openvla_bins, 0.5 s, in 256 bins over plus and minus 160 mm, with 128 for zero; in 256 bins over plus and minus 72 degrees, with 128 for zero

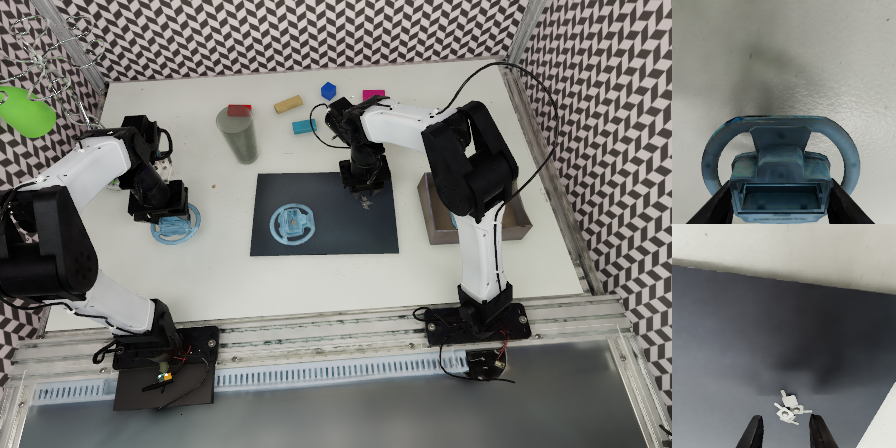R 63 -71 939, 3 48 88, 99 -15 4, 28. L -348 -13 876, 2 46 89, 99 -12 4, 59. Camera 836, -2 -46 -89

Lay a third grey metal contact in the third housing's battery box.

129 130 134 128 125 122 78 128 128 128 128 128 128 142
